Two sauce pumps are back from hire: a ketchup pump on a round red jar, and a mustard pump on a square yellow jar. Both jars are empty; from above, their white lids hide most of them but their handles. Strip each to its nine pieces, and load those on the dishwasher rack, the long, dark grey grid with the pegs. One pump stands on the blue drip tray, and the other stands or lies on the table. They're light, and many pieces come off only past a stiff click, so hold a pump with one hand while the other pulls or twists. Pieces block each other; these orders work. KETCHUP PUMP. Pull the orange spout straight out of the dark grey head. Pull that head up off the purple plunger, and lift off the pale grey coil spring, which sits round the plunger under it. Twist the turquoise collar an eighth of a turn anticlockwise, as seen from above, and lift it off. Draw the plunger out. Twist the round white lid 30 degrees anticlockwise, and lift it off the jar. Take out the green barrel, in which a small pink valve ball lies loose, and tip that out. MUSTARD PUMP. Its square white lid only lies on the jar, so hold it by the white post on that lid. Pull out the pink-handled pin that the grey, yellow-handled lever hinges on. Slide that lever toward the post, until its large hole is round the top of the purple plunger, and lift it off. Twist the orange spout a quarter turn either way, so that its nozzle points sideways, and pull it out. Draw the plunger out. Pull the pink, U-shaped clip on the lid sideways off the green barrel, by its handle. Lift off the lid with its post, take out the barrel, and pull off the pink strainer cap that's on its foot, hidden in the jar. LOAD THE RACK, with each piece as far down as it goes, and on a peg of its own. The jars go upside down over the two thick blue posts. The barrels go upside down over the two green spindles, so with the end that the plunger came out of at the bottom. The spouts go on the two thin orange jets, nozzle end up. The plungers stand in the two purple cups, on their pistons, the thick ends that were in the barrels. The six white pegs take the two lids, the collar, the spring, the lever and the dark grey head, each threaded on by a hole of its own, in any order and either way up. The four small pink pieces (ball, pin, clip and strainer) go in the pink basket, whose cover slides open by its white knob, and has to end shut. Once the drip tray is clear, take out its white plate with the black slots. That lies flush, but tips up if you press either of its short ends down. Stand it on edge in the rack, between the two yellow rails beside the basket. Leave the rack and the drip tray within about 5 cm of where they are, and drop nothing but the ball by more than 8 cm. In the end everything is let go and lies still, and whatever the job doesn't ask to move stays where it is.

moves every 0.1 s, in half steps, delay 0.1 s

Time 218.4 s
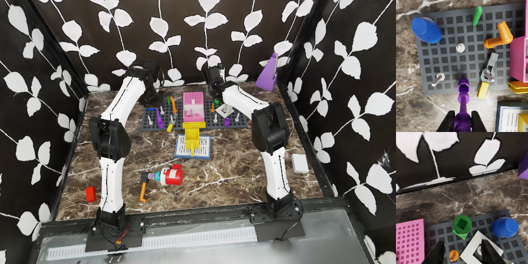C557 R522678435514563576598501482039 L450681408502596526600499496017

R499504503
R499504503
R499504503
R499504503
R499504503
R499504503
R499504503
R499504503
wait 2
R499504503
hold
L500502500
L500504500
L502508499
L501514497
L500520496500500500490
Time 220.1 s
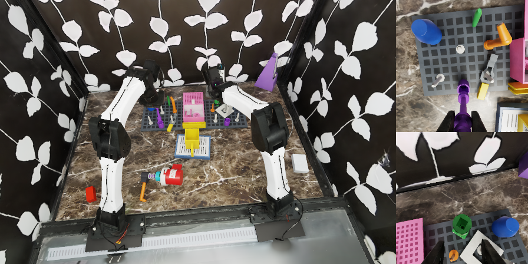C557 R522679435514564576598500482039 L450681408502596527600499496017

R500496500 L499520494
L500510496
L499496498
L499488498506498499490
L498484496506498499490
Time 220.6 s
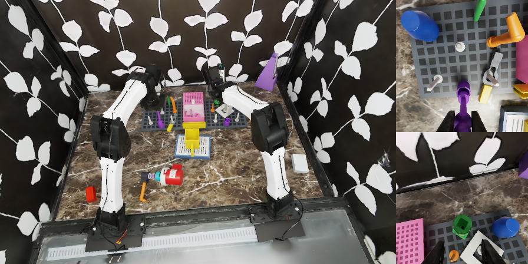C557 R522679436514564576598500482039 L450687408502597525600499496017

L498482496
L497480493
L497478493
L497478493
L498482494
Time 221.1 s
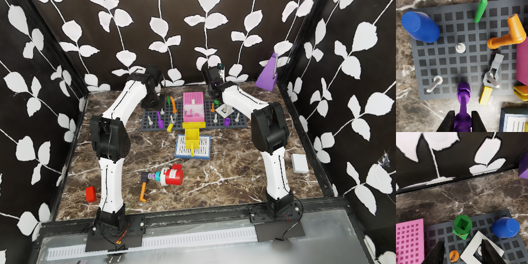C557 R522679436514563576598500482039 L450687408502596526600499496017

L498492496
hold
L499504498
L498504501
L500504500
L500504500
L500504500
L500504500
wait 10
L501504502
L501506502
L501512502
L503518501
L503522501
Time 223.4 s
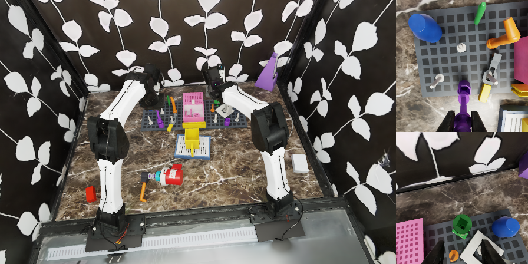C557 R522679436514564576598500482039 L450684408502596528600499497017

L504526500500502500490
L504522505
L505518507
L505514507
L504518505
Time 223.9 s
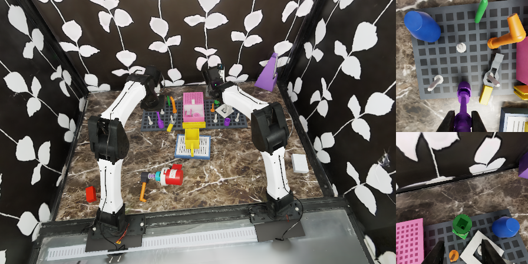C557 R522679436514564576598500482039 L450687408502596528600499497017

L503520503
L503522501504502498490
L503522497510502498490
L502518488516502497490
L502494490516502497490
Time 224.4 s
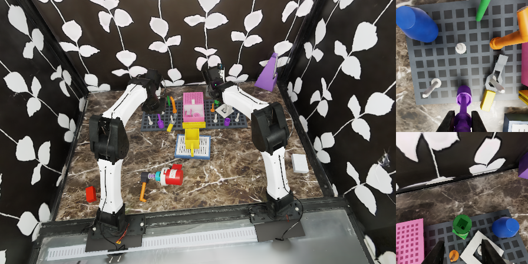C557 R522679436514563576598500482039 L450693408502596529600499497017

L503478492521502498490
L503482492519502498490
L503492488520502500490
L504492489517502499490
L505494491515502500490
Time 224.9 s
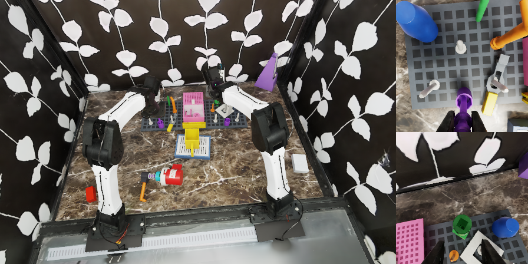C557 R522679436514563576598500482039 L450694406503593536600498497017

L503496492513502499490
L503494492511502500490
L504494494509502501490
L505494496506502499490
L503494497
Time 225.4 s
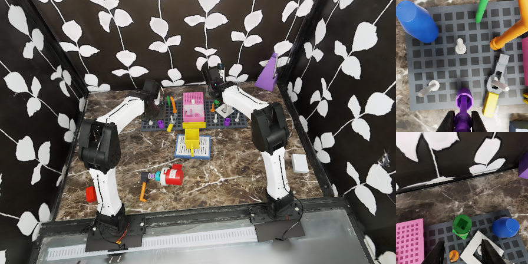C557 R522679436514563576598500482039 L450695405503591542600498497017

L503494497
L503494497
L503494497
L504494498
L504494498
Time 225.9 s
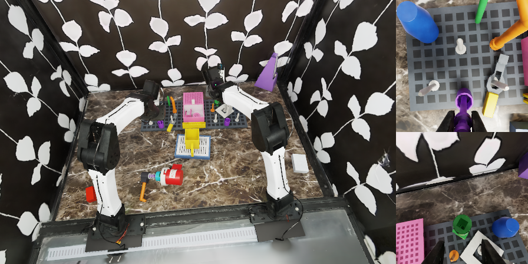C557 R522679436514563576598500482039 L450695405503590543600498497017

L504494498
L504494498
L504494498
L502494499
L502496499
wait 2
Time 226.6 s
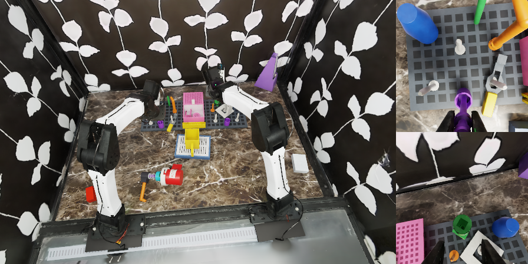C557 R522679436514563576598500482039 L450694405503590544600498496017

hold
hold
L500500500500500500514
L500500500500500500512
L500500500500500500510
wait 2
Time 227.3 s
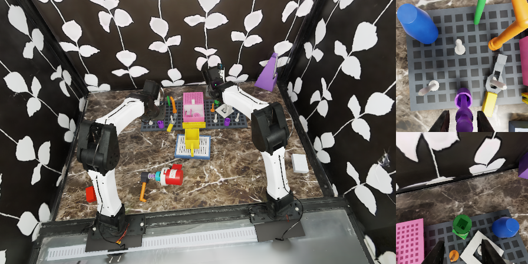C557 R522679436514563576598500482039 L450694405503590544600498496028

hold
L500490496
L499478492
L499452483
L499432477
L514428466
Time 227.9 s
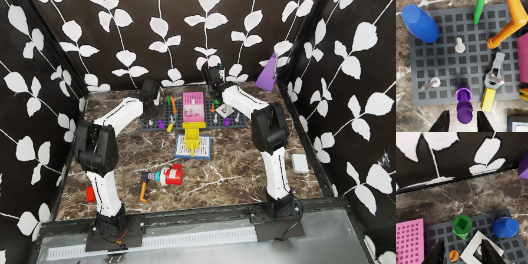C557 R522679436514563576598500482039 L450691403503590544600499495028

L527432462504498500500
L547462452504496500540
L556488448503492503540
L554512448502488504540
L554520453503486503523
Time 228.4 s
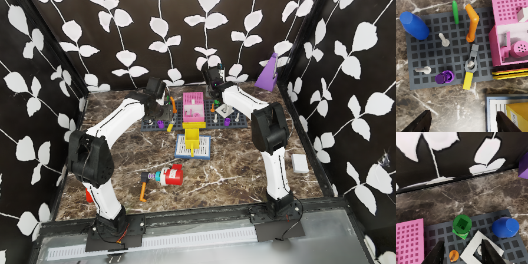C557 R522679436514563576598500482039 L460680393506588546600498491072

L552518458507484501513
L554508464512482502500
L557502467515482500500
L558502468515482500500
L556504467514482498500
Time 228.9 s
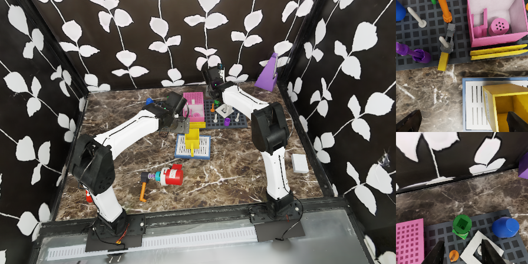C557 R522679436514563576598500482039 L474684381503588547600501492089

L530500485513482499500
L526500489513482499500
L524500490511482500500
L527502486511484500500
L530506485509488501500
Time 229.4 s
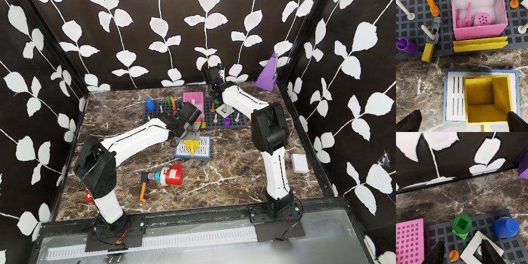C557 R522679436514563576598500482039 L483684374502586552600500495089

L520508491507488501500
L510512498508486503500
L507512501506488504500
L507514501504488505500
L507516501504490505500
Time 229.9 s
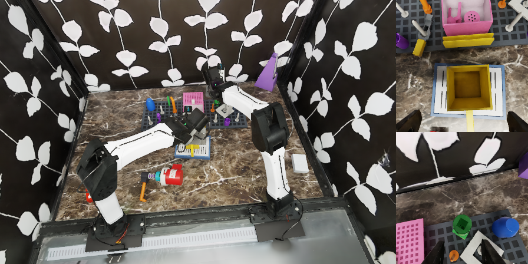C557 R522679436514563576598500482039 L489683370502584555600499497089

L507518501504490505500
L509520501502490506500
L506520504502490506500
L501520508501492506500
L496520511501492506500
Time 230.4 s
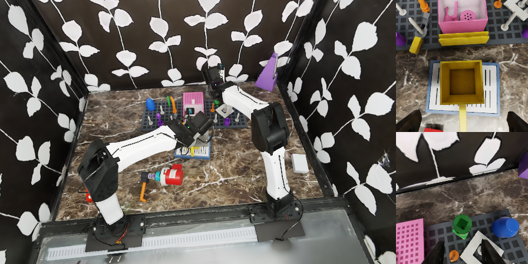C557 R522679436514563576598500482039 L491683368502583556600499498089

L494518511501492506500
L495518513501492506500
L495518513501492506500
L496514511502494506500
L497504508
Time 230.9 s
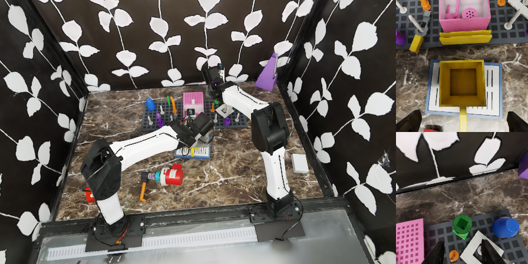C557 R522679436514563576598500482039 L491685369500583556600500499089

L498496505
L500496504
hold
hold
hold
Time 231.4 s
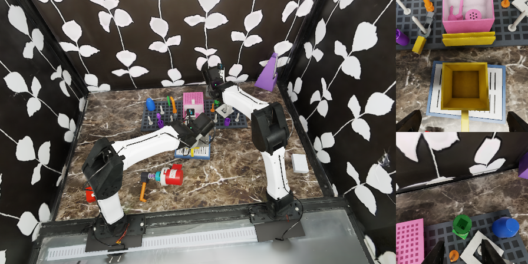C557 R522679436514563576598500482039 L491686370498582557600502501089

L501510508
L503520516
L502536525
L502544530499500498500
L497546529
L499542522
L500540515
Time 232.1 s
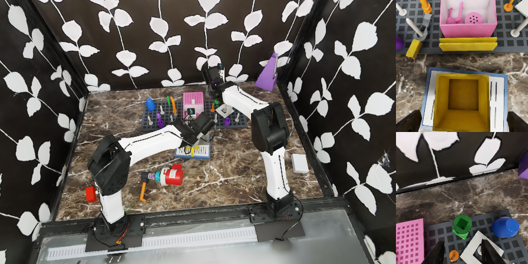C557 R522679436514563576598500482039 L491690375497582558600501503089

L502536510496504500500
L501536506496504500500
L500534504496506500500
L498532505496506500500
L497532503494506501500
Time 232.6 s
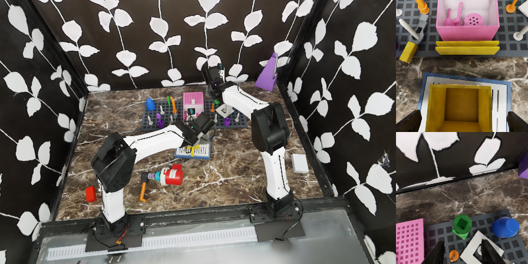C557 R522679436514563576598500482039 L492694378498581559600500504089

L497532503494506501500
L497530499494506501500
L498526496494506501500
L498522494494504501500
L497522493494504501500
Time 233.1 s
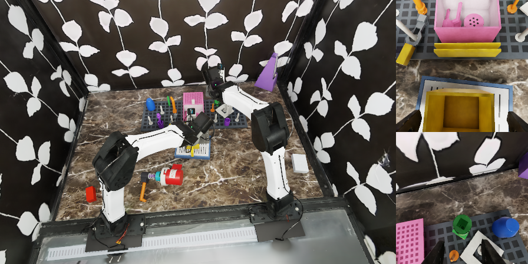C557 R522679436514563576598500482039 L492695379498581559600500504089

L497522493494504502500
L497520493494504501500
L498518494494504502500
L498512496
L499506498
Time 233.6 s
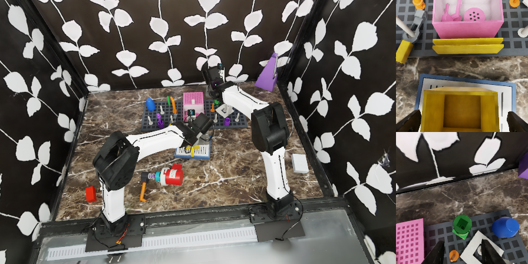C557 R522679436514563576598500482039 L491697379498582557600500502089

hold
hold
hold
hold
L500498500500500500460
L500498500500500500460
